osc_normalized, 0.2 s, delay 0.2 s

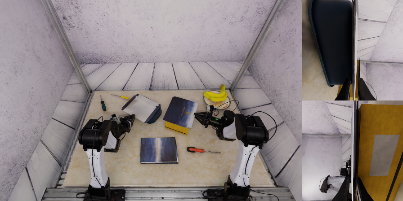R 434 -212 95, 46 89 -4, -1 -4 -100, 11. L 438 190 78, 83 -55 -10, 9 -5 99, 10. Camera -130 58 880, 66 1 -75, 0 -100 -2

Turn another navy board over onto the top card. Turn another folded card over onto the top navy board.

[0.000, 0.000, 0.000, 0.000, 0.000, 0.000, 1.00, 0.000, 0.000, 0.000, 0.000, 0.000, 0.000, 1.00]
